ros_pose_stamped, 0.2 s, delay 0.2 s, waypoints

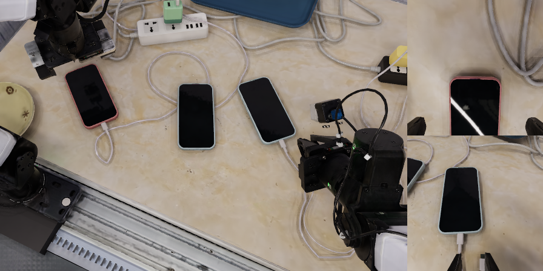R 261 -143 77, 63 53 -57, 64 -76 0, 22. L 251 336 76, 18 25 -95, 78 -63 -2, 93. Camera -88 -94 702, 41 18 -89, 40 -91 0
right_pose: {position: {x: 0.2608, y: -0.1425, z: 0.0770}, orientation: {x: -0.831, y: -0.303, z: -0.437, w: 0.160}}
right_gripper: {position: 0.0216}
left_pose: {position: {x: 0.2507, y: 0.3355, z: 0.0764}, orientation: {x: -0.891, y: -0.426, z: -0.138, w: 0.077}}
left_gripper: {position: 0.0934}

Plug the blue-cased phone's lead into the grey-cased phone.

right_pose: {position: {x: 0.2582, y: -0.1631, z: 0.0584}, orientation: {x: -0.838, y: -0.318, z: -0.413, w: 0.160}}
right_gripper: {position: 0.0218}
left_pose: {position: {x: 0.2501, y: 0.3354, z: 0.0766}, orientation: {x: -0.891, y: -0.425, z: -0.140, w: 0.076}}
left_gripper: {position: 0.0944}
